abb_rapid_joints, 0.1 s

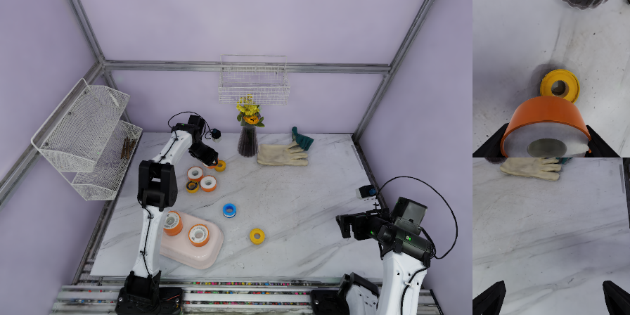R joints -31 39 43 -55 -27 -31, 207 -333 191, 69 12 -71, 17 -99 0, 95. L joints -11 143 132 -61 16 25, 534 157 71, 22 -33 -92, -63 -77 12, 67. Camera -139 36 880, 65 0 -76, 1 -100 0
T_ROB_R: MoveAbsJ [-31.1,39.3,42.6,-55.4,-27.3,-31.2], vmax, fine, tool0;
T_ROB_R: g_MoveTo 95.2;
T_ROB_L: MoveAbsJ [-10.6,142.7,131.6,-61.3,15.9,25.2], vmax, fine, tool0;
T_ROB_L: g_MoveTo 67.0;

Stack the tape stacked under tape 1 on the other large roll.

T_ROB_R: g_MoveTo 95.6;
T_ROB_L: MoveAbsJ [-12.6,139.8,138.1,-73.6,13.3,23.8], vmax, fine, tool0;
T_ROB_L: g_MoveTo 55.9;
